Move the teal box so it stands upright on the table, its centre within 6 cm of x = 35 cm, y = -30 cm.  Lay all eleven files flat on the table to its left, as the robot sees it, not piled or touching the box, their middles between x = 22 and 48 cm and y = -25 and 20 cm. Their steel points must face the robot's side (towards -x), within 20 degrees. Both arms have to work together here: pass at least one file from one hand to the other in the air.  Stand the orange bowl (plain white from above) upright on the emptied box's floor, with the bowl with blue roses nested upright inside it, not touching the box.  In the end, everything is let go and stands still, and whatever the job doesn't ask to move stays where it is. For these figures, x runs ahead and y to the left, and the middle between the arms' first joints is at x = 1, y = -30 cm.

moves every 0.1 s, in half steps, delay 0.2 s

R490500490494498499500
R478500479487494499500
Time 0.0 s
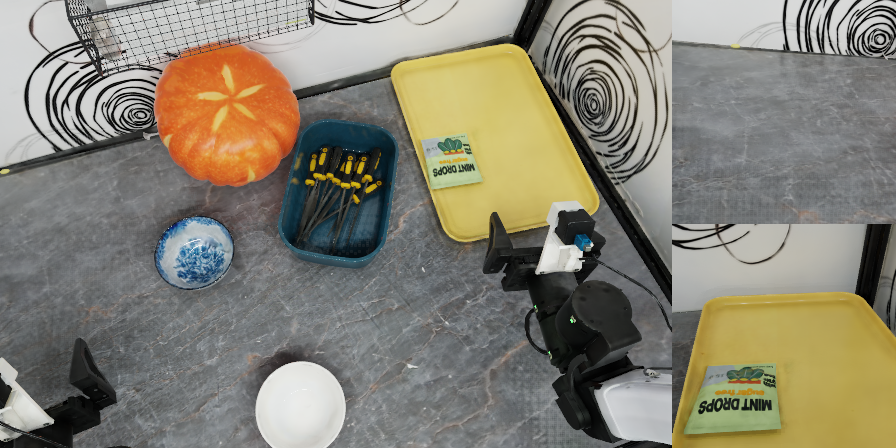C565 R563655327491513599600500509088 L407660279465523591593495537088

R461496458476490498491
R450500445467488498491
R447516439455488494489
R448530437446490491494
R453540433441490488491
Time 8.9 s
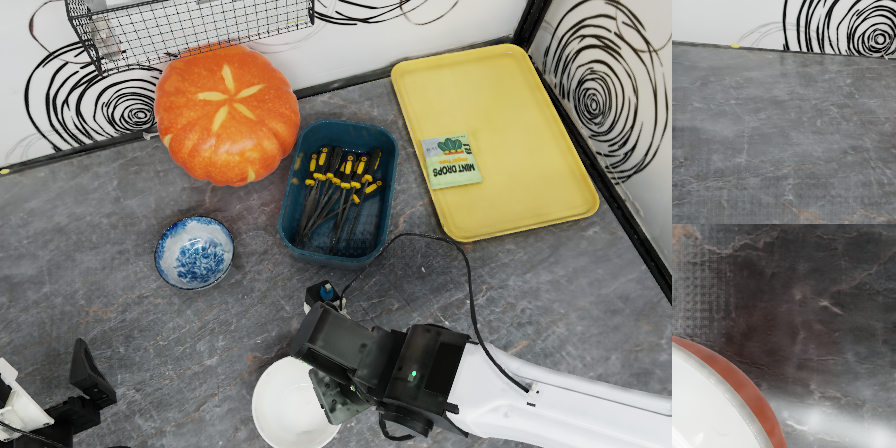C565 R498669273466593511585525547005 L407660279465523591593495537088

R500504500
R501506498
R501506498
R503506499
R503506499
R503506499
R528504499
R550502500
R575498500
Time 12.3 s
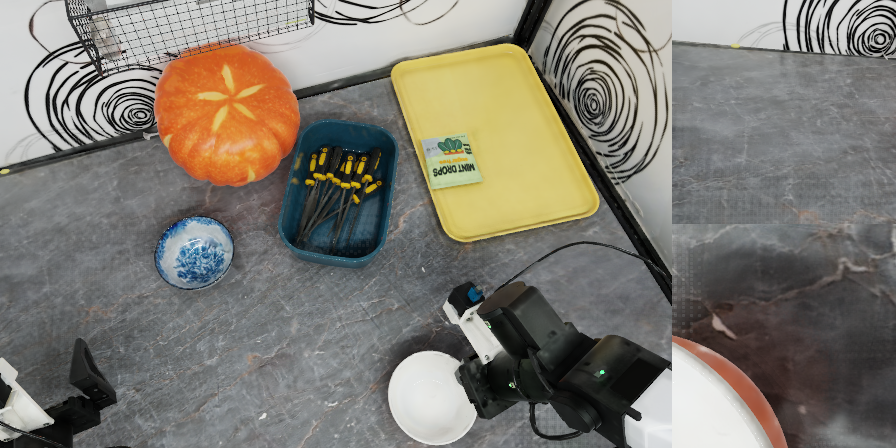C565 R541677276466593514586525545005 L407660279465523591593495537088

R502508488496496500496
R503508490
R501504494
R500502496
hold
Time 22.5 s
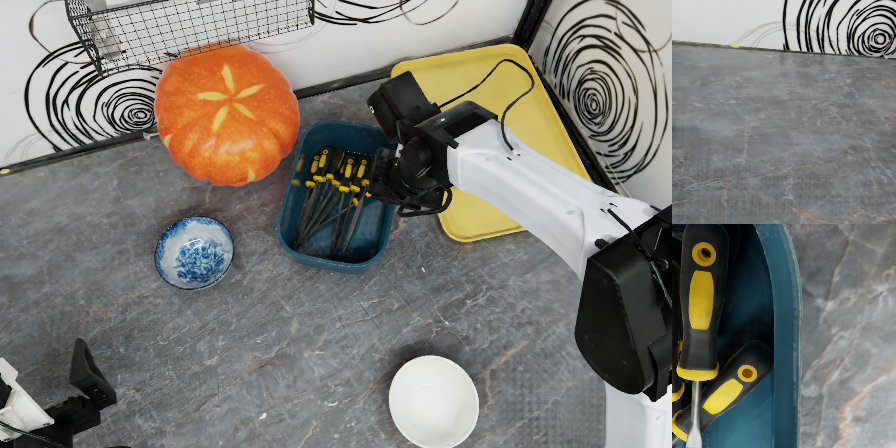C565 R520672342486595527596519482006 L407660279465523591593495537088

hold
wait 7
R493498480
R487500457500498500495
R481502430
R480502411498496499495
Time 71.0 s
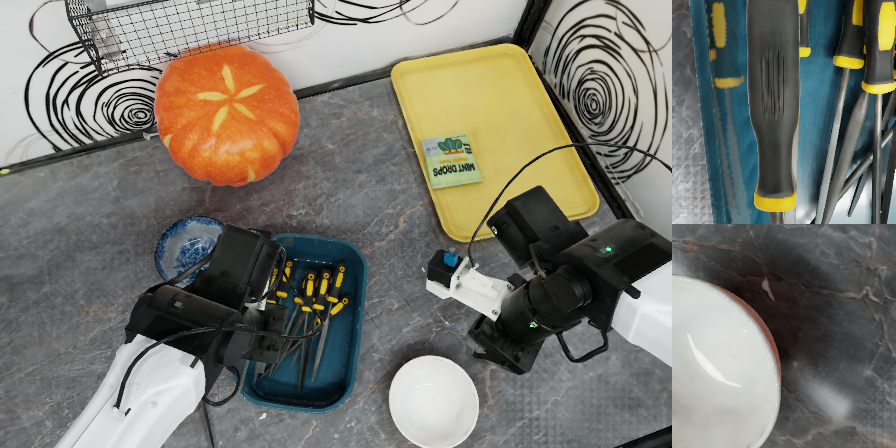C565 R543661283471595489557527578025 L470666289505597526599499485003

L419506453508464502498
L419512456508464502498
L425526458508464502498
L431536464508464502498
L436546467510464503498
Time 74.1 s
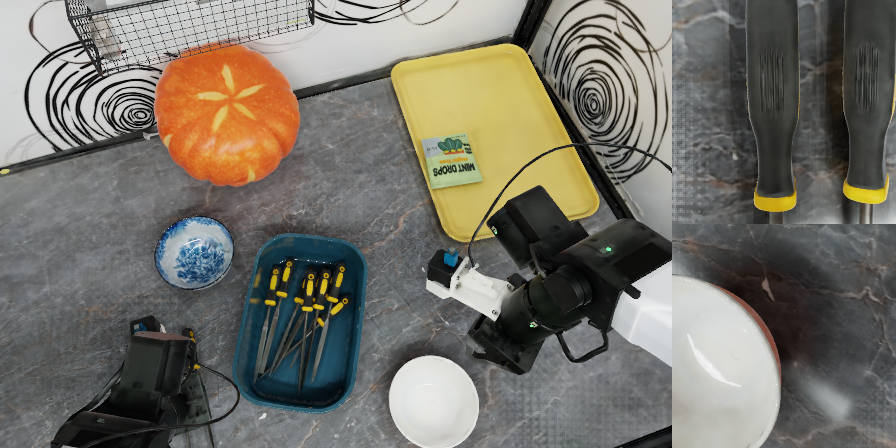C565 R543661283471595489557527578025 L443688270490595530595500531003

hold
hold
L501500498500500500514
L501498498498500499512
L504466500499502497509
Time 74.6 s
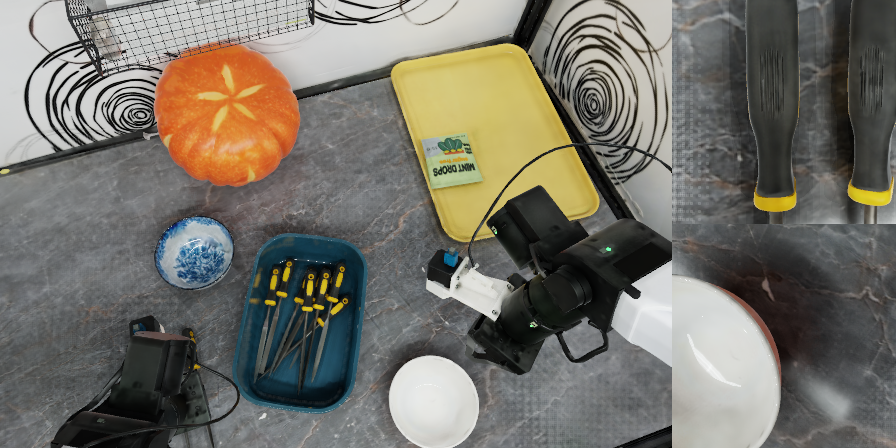C565 R543661283471595489557527578025 L443688270490595530595501531003

L508434502
L533396518502510496500
L560370536505520496500
L576386533502526496500
L579414518496528498500
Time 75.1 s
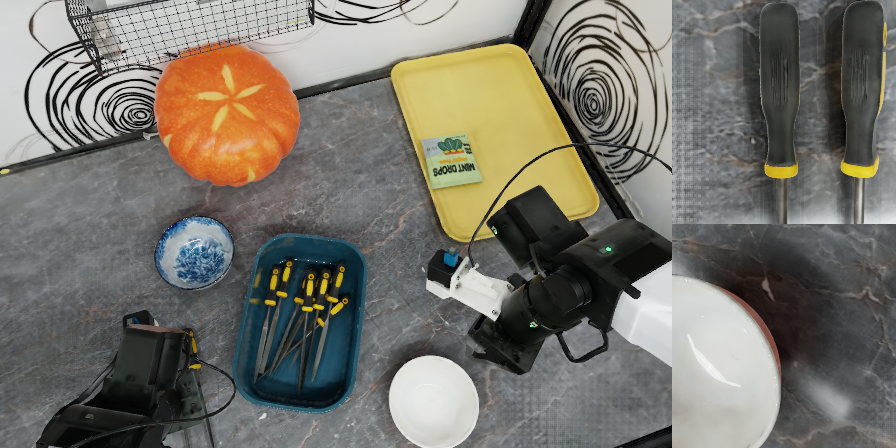C565 R543661283471595489557527578025 L444679271489595530595501530013

L576448508491528500500
L579468509489530499500
L584486517489532499500
L590496520492534498500
L592498523495534497500
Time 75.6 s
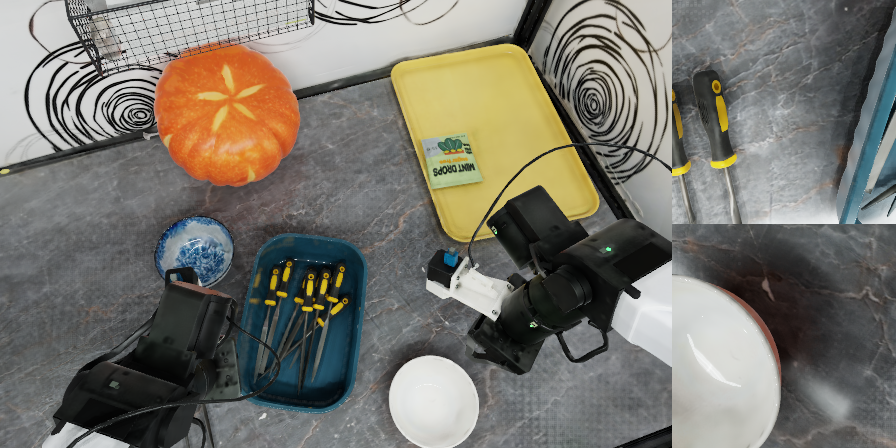C565 R543661283471595489557527578025 L458665279494594533599501515013

L596496528496534495500
L597494531496534495500
L595492530497534494500
L570494518497526494500
L561498513496526495500
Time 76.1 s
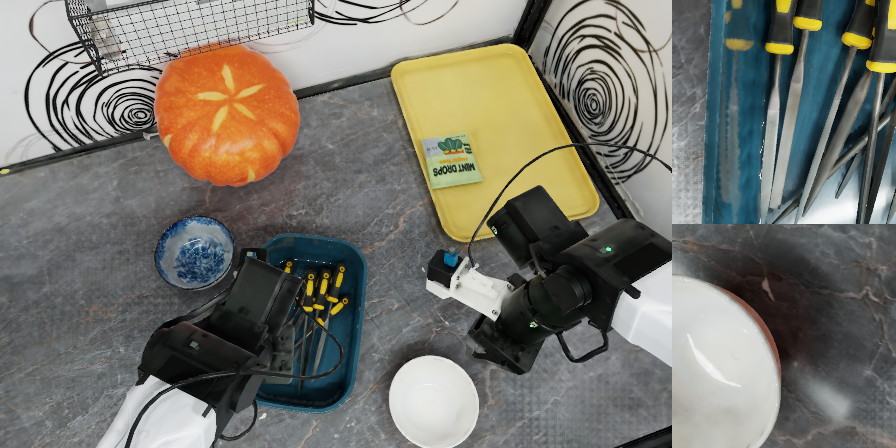C565 R543661283471595489557527578025 L473665284498595530600503498013

L559500514496524495500
L560500519496526495500
L552500513497522494500
L539506508497518494500
L527510508498512495500
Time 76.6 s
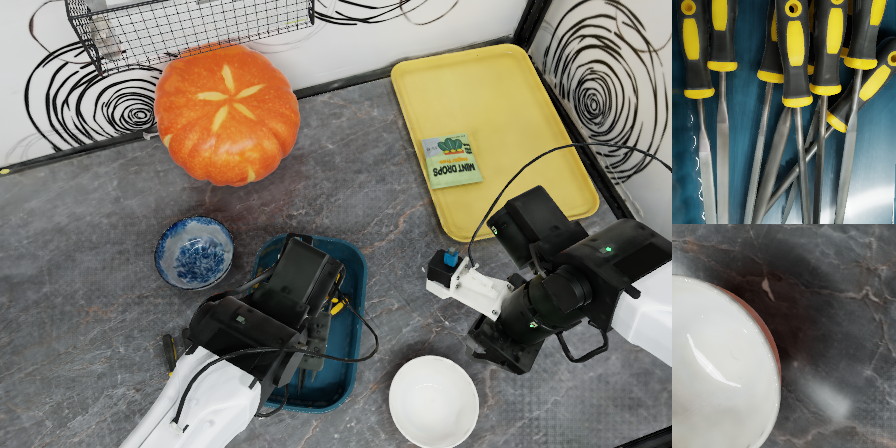C565 R543661283471595489557527578025 L484666289502596529599503484013

L524512511498510495500
L526512514499508493500
L527508517502508492500
L528506520502508492500
L530506521503508490500
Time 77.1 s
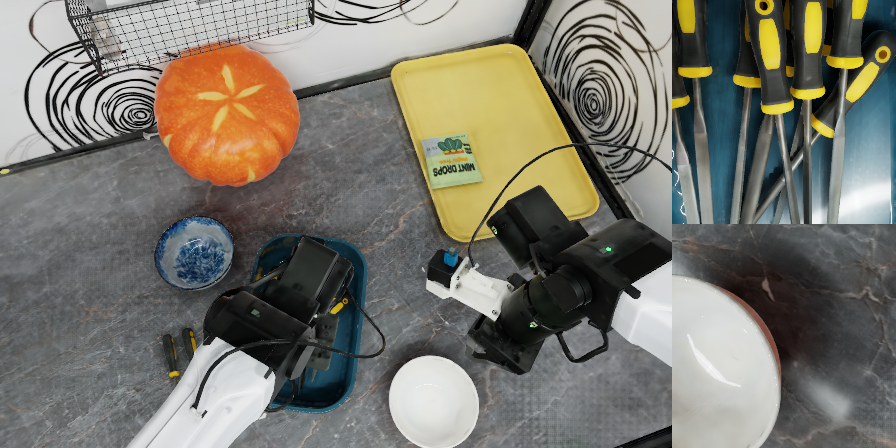C565 R543661283471595489557527578025 L485669289502596527598503480013

L528502520503508490500
L525498516503508490500
L523494513502508492500
L523492513502506492500
L521492512502506492500
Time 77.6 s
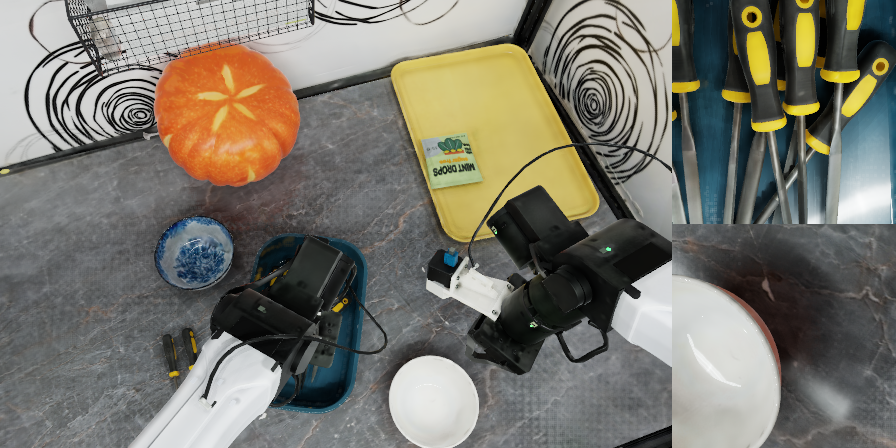C565 R543661283471595489557527578025 L486672290503596527598503479013

L521494512502506492500
L517496507501506494500
L513498505
L508498502
L504498502
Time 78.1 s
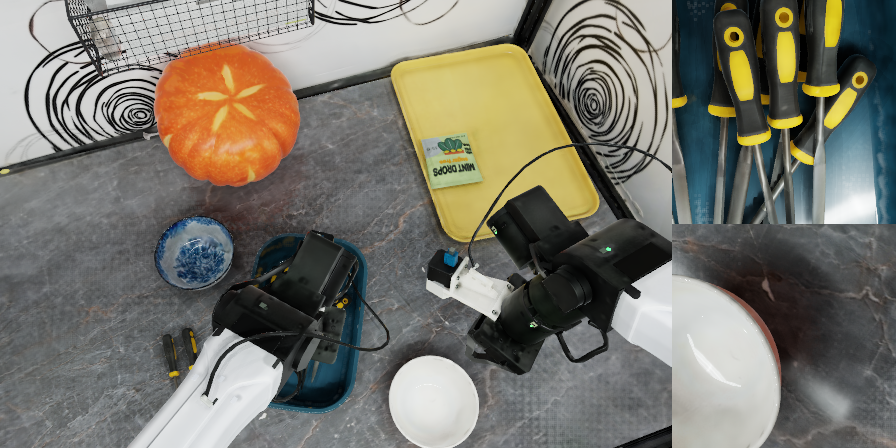C565 R543661283471595489557527578025 L488671292506596527597501476013

hold
hold
hold
L496504503502490501495
L492508502502480501495
L486516504502468501500
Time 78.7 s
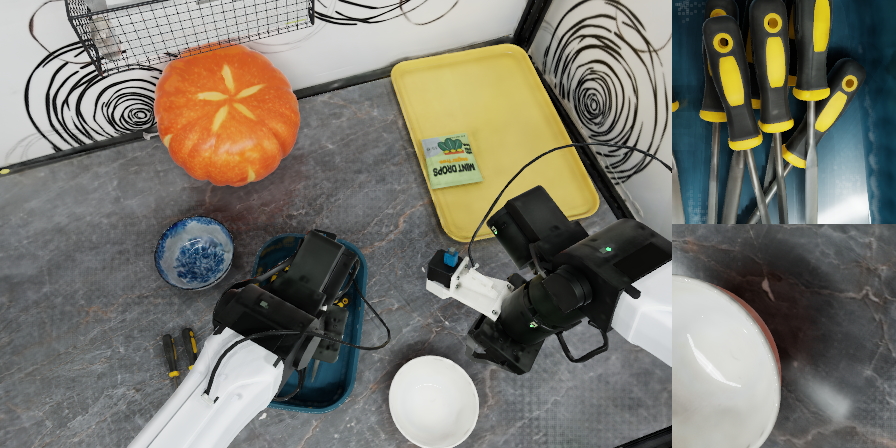C565 R543661283471595489557527578025 L489671292507596527597500475013

L479524505499458502500
L480530503499466502500
L482532504498476504500
L485528503500484504500
L487528499500488504500
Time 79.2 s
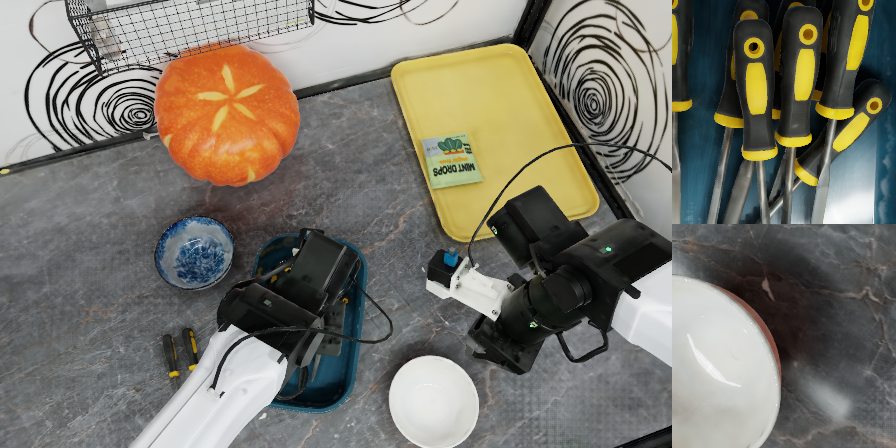C565 R543661283471595489557527578025 L488673293505596528599498489009

L487528499500490504500
L485530498500492504500
L483530498499494506500
L482526495497494505500
L482518495497494505500
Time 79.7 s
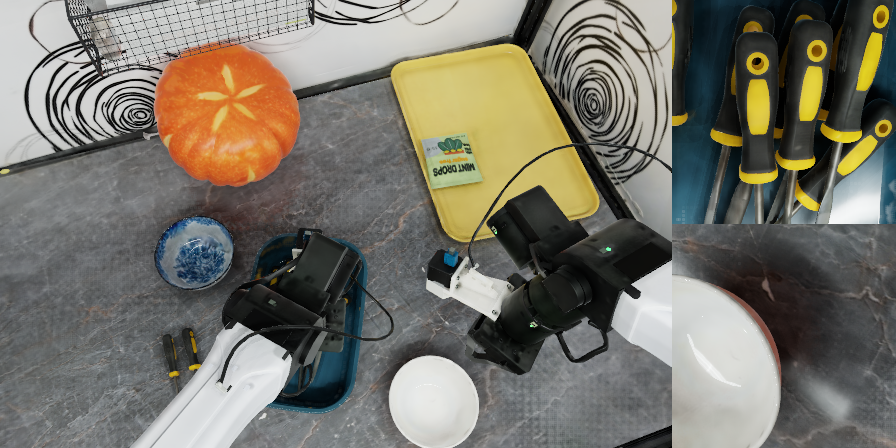C565 R543661283471595489557527578025 L488676295504595530600498493009

L482514495497494505500
L483514493497494505500
L483514493497494505500
L483514493497494505500
L487510495498494504500
L492504498
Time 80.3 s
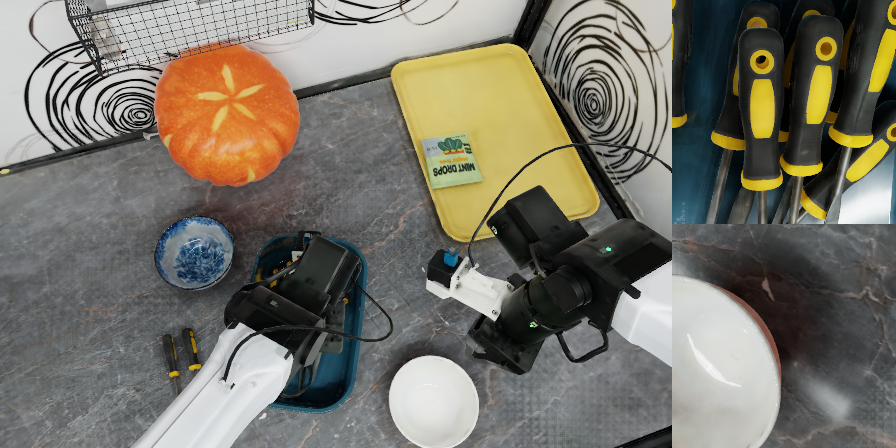C565 R543661283471595489557527578025 L488678294503596529600499494009

hold
hold
hold
hold
hold
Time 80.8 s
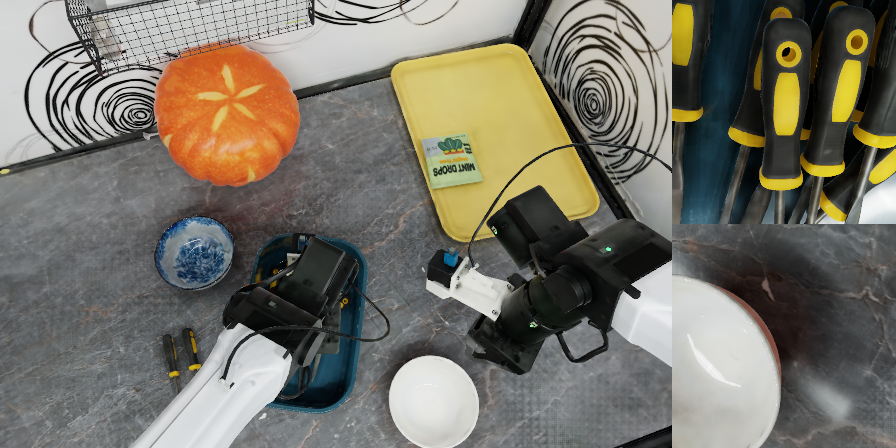C565 R543661283471595489557527578025 L486679294501596529600500496009

hold
L499510502
L499518506
L500526509
L500530512
L502528513
L501524514
L503514511
L502508508
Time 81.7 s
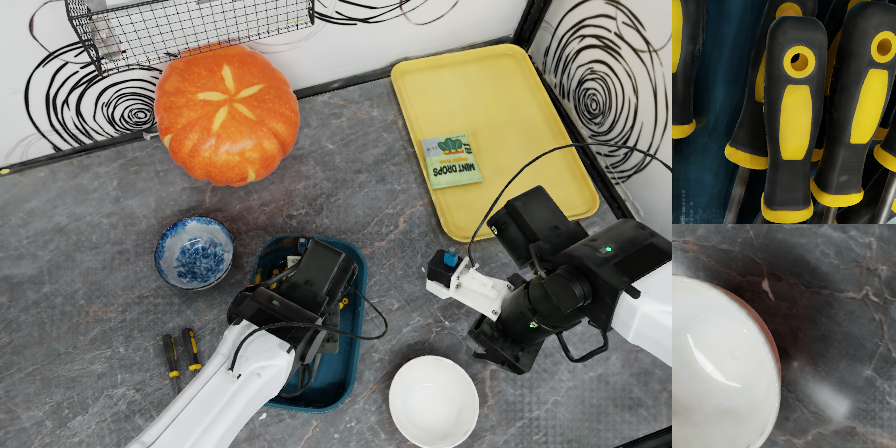C565 R543661283471595489557527578025 L486684295500596528600501497009

L503504506
L502502505
L503502504
L503502504
L501502503
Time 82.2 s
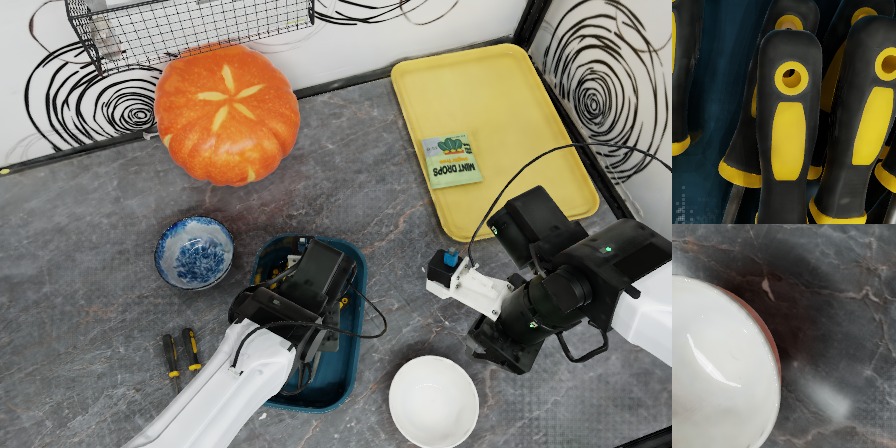C565 R543661283471595489557527578025 L486685296500596528600500497009

hold
L502502501500502500491
L502502501500502500491
L502496496
L503488495
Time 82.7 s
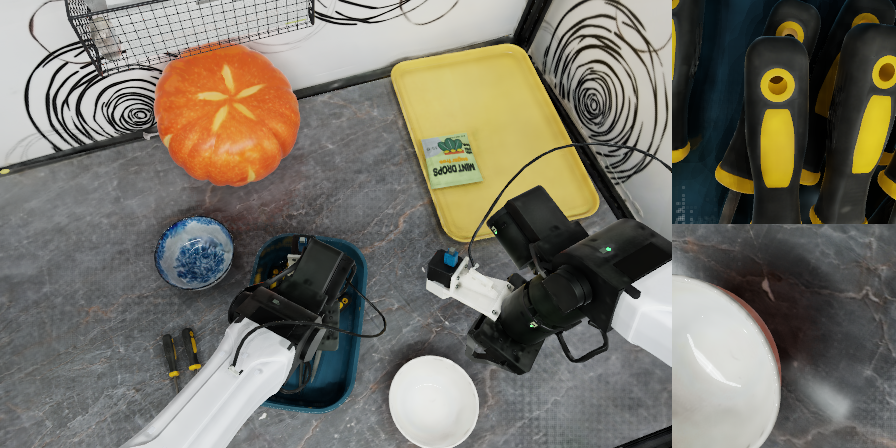C565 R543661283471595489557527578025 L486685296501596529600500497004

L501470489
L502450485
L501418482
L502386483
L508364490
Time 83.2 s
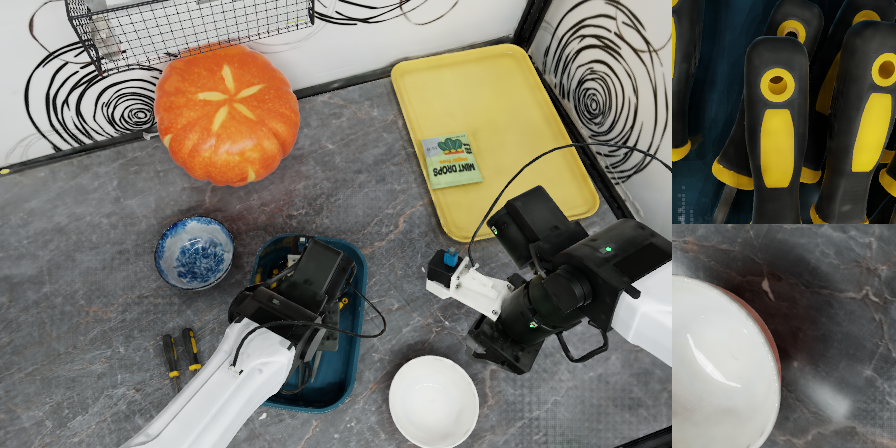C565 R543661283471595489557527578025 L485685295500596527600501496003

L509356496507502495497
L507392492505502496497
L502432485
L502462480
L504468484
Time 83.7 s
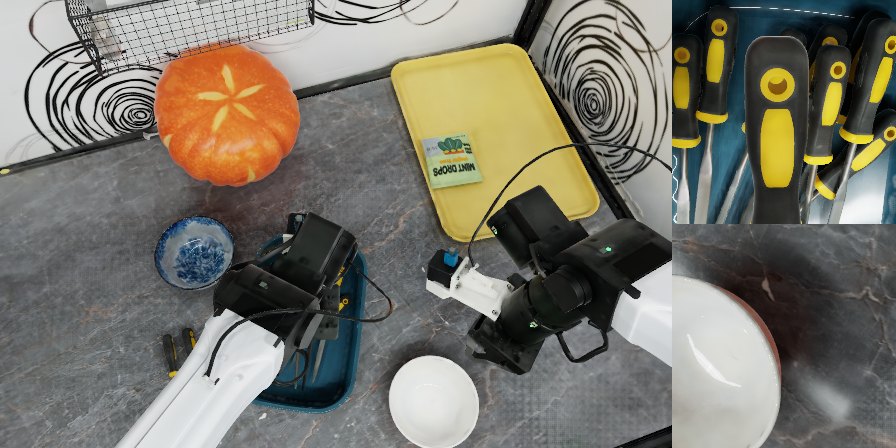C565 R543661283471595489557527578025 L486669296501596529600500496003

L508466490
L507464492
L506464497505500496497
L507468499506500497497
L508478502
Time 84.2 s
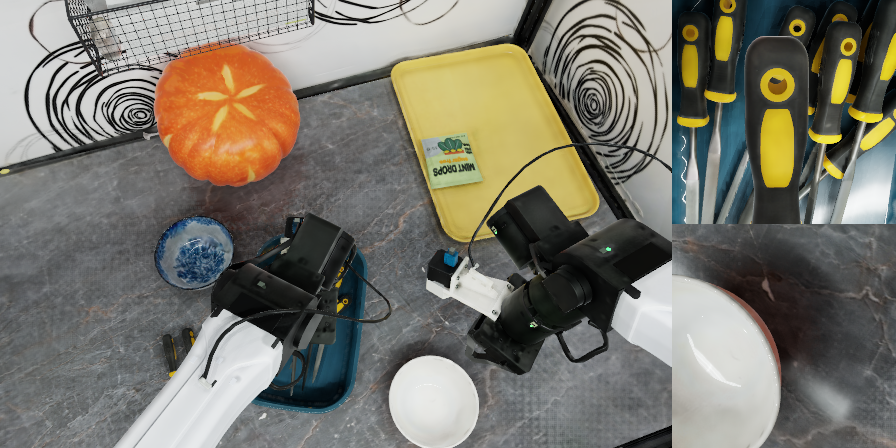C565 R543661283471595489557527578025 L485667294499597526600502496003

L505492503
hold
L499504502
L499506502
L499506502
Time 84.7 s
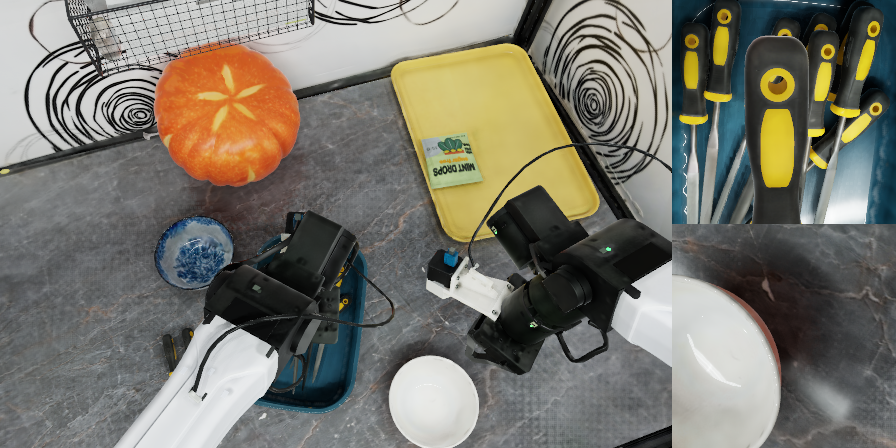C565 R543661283471595489557527578025 L486663294501596529600500496003

L499506502
L499506502
L499506502
L499506502
L499506502
L499504502
L477504492499496502497
L453504481497492501497
L431506469497488501497
L413494463498484499497
L413482468502482496497
L418480471505484496497
L422486468502484496497
L422494464500484496497
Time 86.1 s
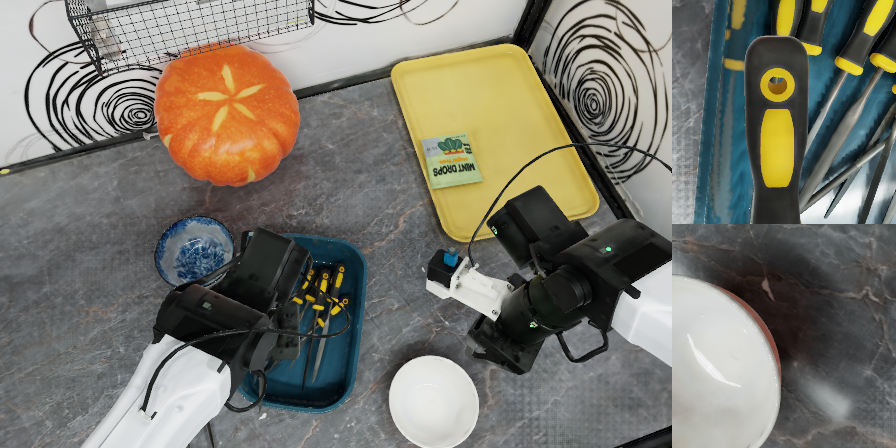C565 R543661283471595489557527578025 L472665288497597525600502505003

L422502464499486497497
L423508462497486496497
L426520464498488495497
L431528464500488496497
L436538467500490496497
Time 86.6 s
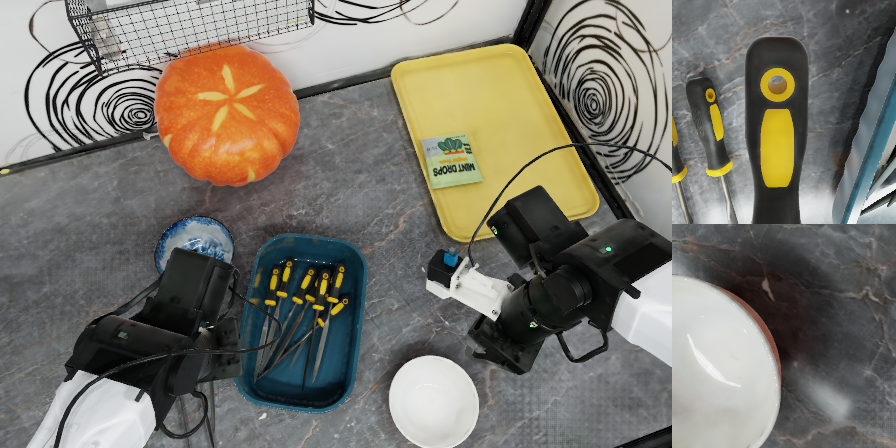C565 R543661283471595489557527578025 L456666281494597523598502518003

L440542472502490496497
L442546477502490496497
L446544477502492496497
L464528487504496497497
L477526492506498497497
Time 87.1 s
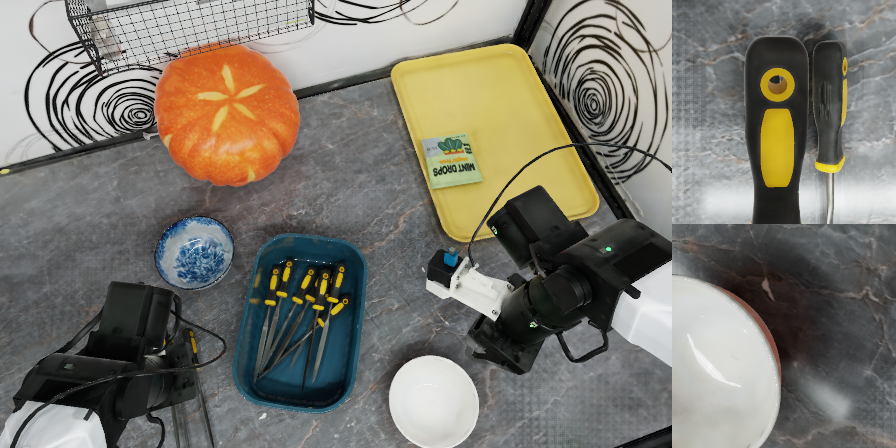C565 R543661283471595489557527578025 L441675273492598519595502530003

L484528496506500497497
L483532493
L487526495
L495524497
L499526497
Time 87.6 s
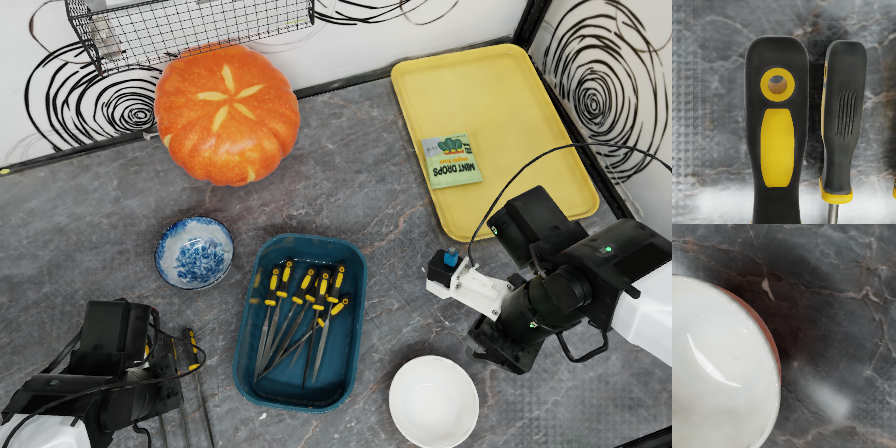C565 R543661283471595489557527578025 L436681271492598519594501534003

L499530493
L499534490
L499534490
L499534490
L499530490
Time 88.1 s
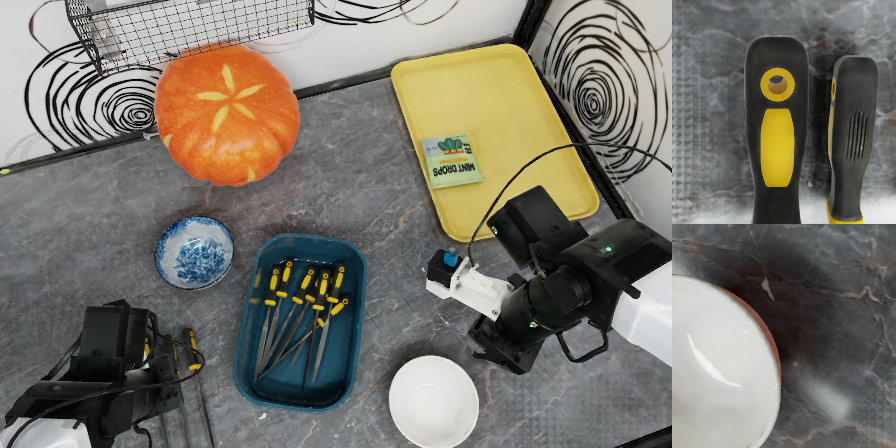C565 R543661283471595489557527578025 L436684272492597522594500534003

L500524488
L500520488
L500518488
L501518487495502497497
L500518484495502497497
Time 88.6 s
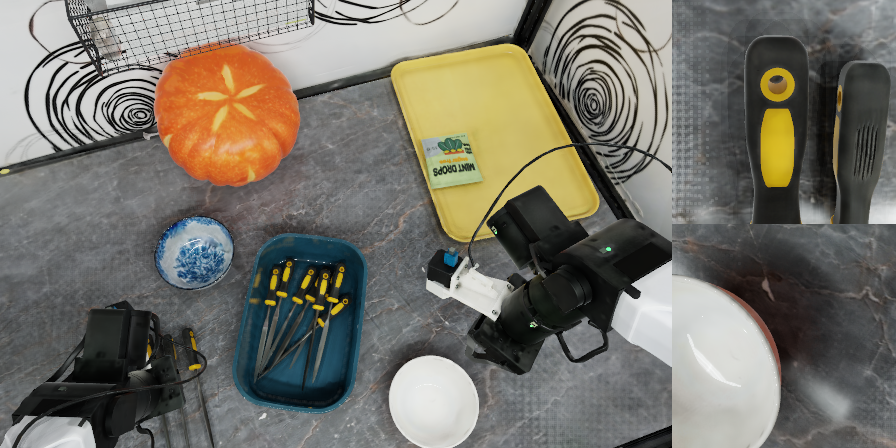C565 R543661283471595489557527578025 L435686273492597523594500534003

L500518484495502497497
L501514487494502499497
L501508494
hold
hold
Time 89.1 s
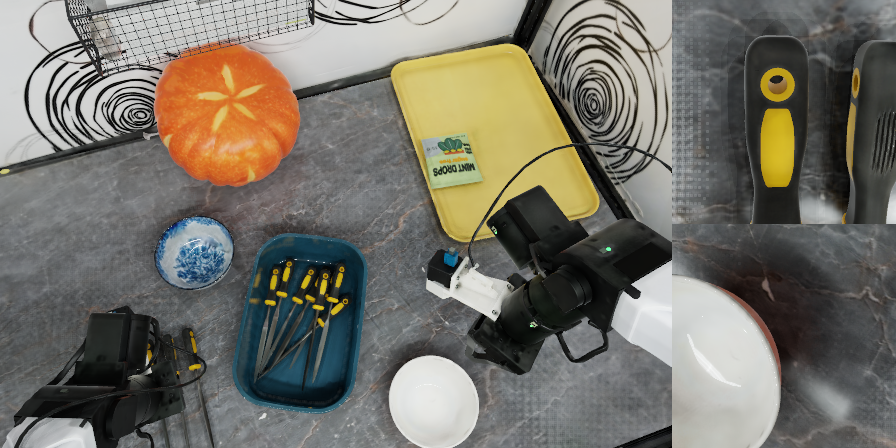C565 R543661283471595489557527578025 L435688271493598520594500534003

hold
hold
L500498500500500500514
L500496500500500500513
L502468501500500500509
L504438502
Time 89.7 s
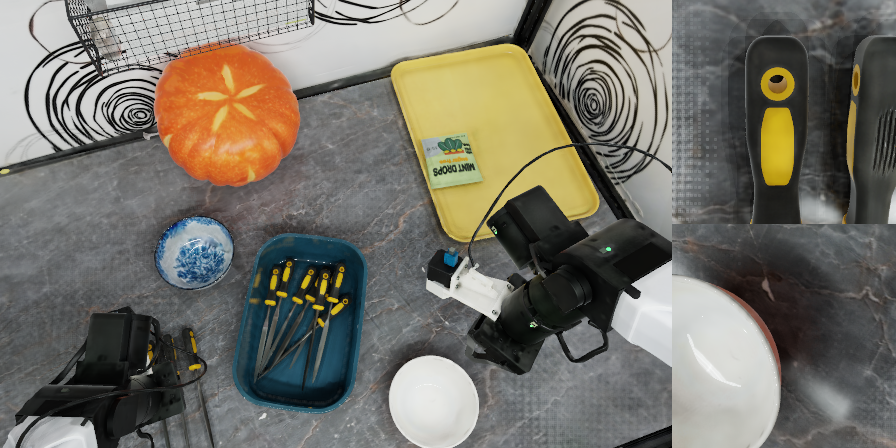C565 R543661283471595489557527578025 L435688271493598520594500533010

L524416511503506499500
L541402520507512499500
L558412518504516500500
L565430511500518500500
L563440510500516500500
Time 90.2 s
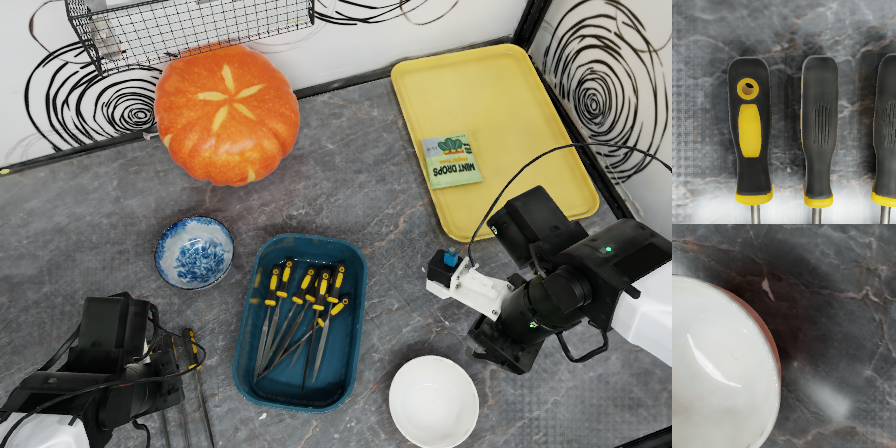C565 R543661283471595489557527578025 L439678274494597522596500529014

L561444509500514500500
L564450512502514501500
L568458517502514501500
L571474516499514502500
L572488519499514502500
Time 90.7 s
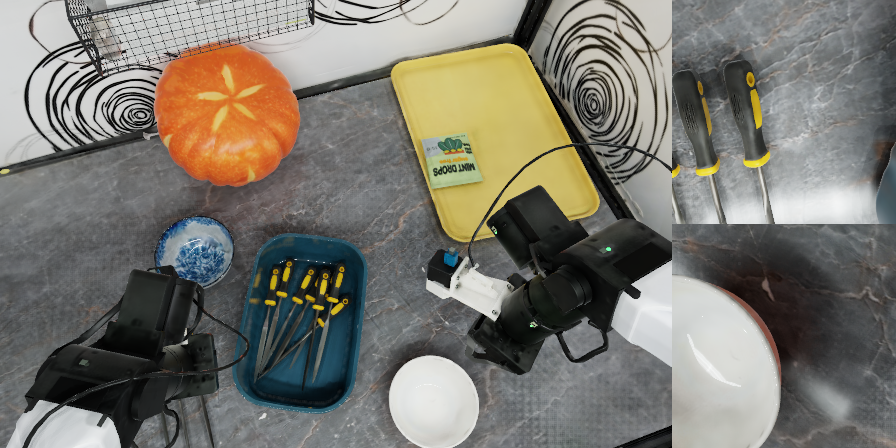C565 R543661283471595489557527578025 L452666278497597525599499515014

L572496519499516502500
L573498522501516503500
L573496524504516502500
L575496525505516503500
L575496525505516503500
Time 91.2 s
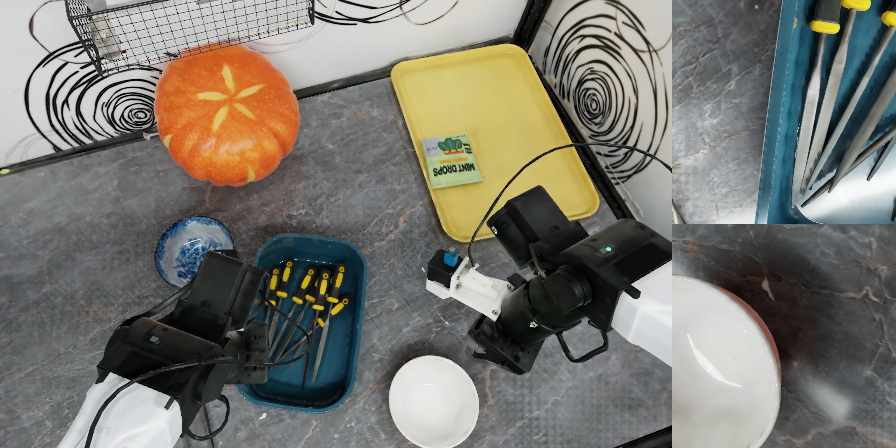C565 R543661283471595489557527578025 L468665282501597525600499501014

L574494527505516503500
L548494520504510502500
L539498520503510504500
L534502517503512504500
L539504521504512505500
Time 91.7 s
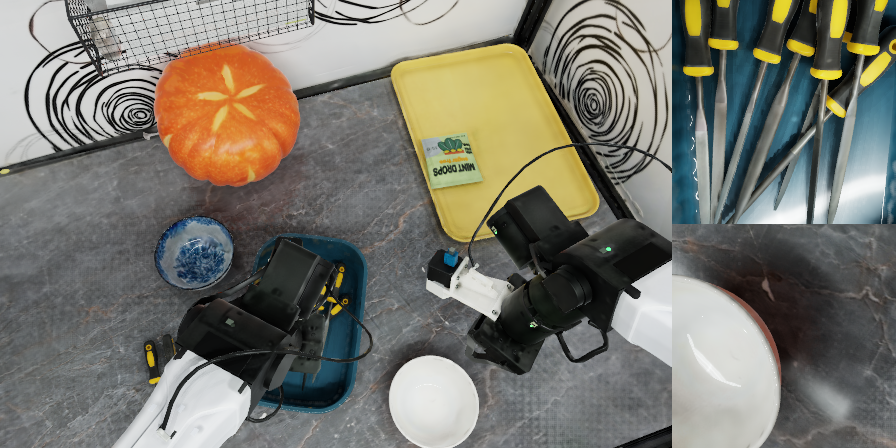C565 R543661283471595489557527578025 L483665286505596527599498489014

L531504515504510505500
L522506514504508502500
L510508519504504502500
L506510522
L505512523
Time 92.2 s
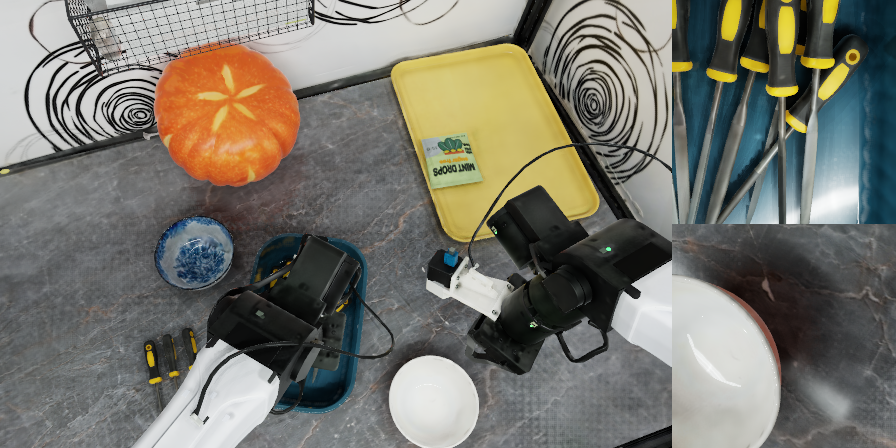C565 R543661283471595489557527578025 L488667288505596526599499483014

L505510523506500501500
L504508525507500499500
L504510525507500499500
L502506522507500499500
L501502519
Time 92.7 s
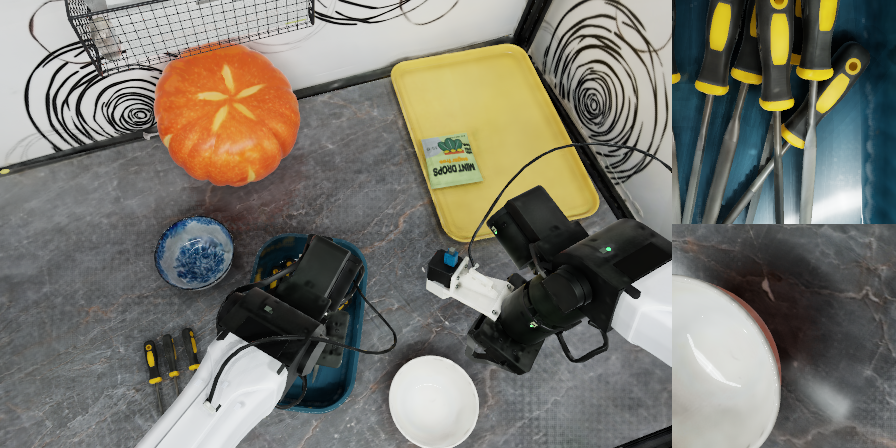C565 R543661283471595489557527578025 L489670290505596526598500482014

L498500515
L498502512
L498502512
L499502511
L497502510
